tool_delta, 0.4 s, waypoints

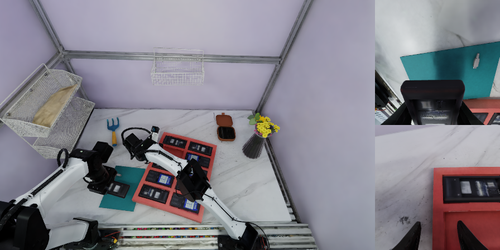R -138 800 534, 22 67 71, 96 -2 -28, 48. L -324 773 298, 0 100 -1, 25 1 97, 55. Camera 862, 3 76 65, 100 -3 0

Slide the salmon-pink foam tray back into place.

R496500504500499501499 L500500500501500499486
